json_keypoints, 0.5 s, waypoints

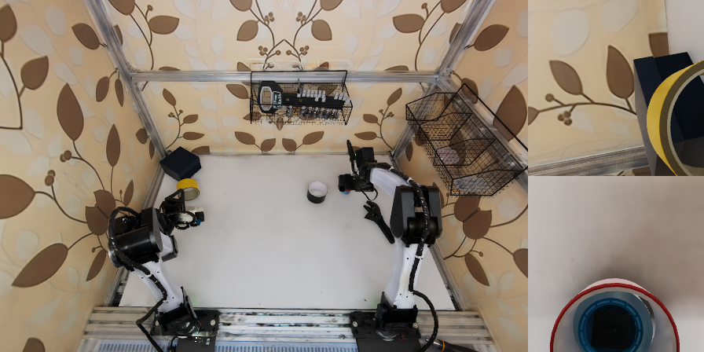R 500 -296 56, 43 0 -90, 1 -100 0, 85. L 403 382 121, 98 -13 -11, -9 16 -98, 41. Camera -138 55 888, 64 1 -77, 1 -100 -1
{"right": {"points": [448.8, -296.5, 164.8, 500.0, -243.6, 56.4, 500.8, -348.6, 56.4]}, "left": {"points": [285.0, 397.9, 133.9, 400.5, 386.8, 90.9, 405.9, 377.0, 150.5]}}

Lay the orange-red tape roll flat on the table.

{"right": {"points": [466.4, -295.7, 145.6, 523.3, -243.1, 40.0, 524.2, -347.9, 40.3]}, "left": {"points": [284.3, 397.3, 133.8, 399.8, 386.7, 91.0, 405.3, 377.4, 149.8]}}
